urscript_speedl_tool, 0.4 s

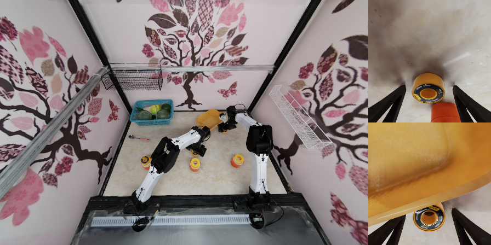R 329 778 573, -8 97 23, 95 0 33, 87. L 73 780 369, -1 100 -1, 87 1 -49, 88. Camera 797, -1 77 64, 100 1 0

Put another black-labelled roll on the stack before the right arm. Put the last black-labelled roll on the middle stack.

speedl(in_tool([0.004, 0.001, -0.022, -0.01, 0.01, 0.00]), a=5) # right
rq_move(120) # right
speedl(in_tool([-0.002, 0.001, -0.020, 0.00, 0.01, 0.00]), a=5) # left
rq_move(118) # left
